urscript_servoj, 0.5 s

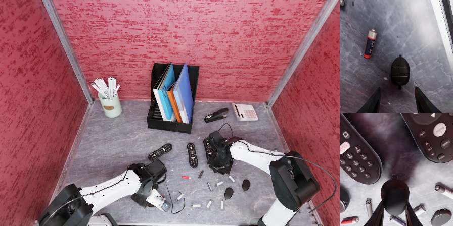R joints 29 100 61 -47 -2 58, 269 -156 36, 4 4 -100, -48 -88 -5, 31. L joints -45 77 40 -52 0 77, 140 167 44, 1 -1 -100, -85 53 -2, 53. Camera -111 81 910, 65 -1 -76, -1 -100 1
servoj([0.5047, 1.7481, 1.0588, -0.8242, -0.0298, 1.0052]) # right
rq_move(174) # right
servoj([-0.7852, 1.3447, 0.7020, -0.9111, 0.0050, 1.3476]) # left
rq_move(116) # left

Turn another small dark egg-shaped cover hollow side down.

servoj([0.5080, 1.8022, 1.0191, -0.7862, -0.0192, 1.0288]) # right
rq_move(185) # right
servoj([-0.7881, 1.3413, 0.6981, -0.9224, 0.0042, 1.3458]) # left
rq_move(113) # left
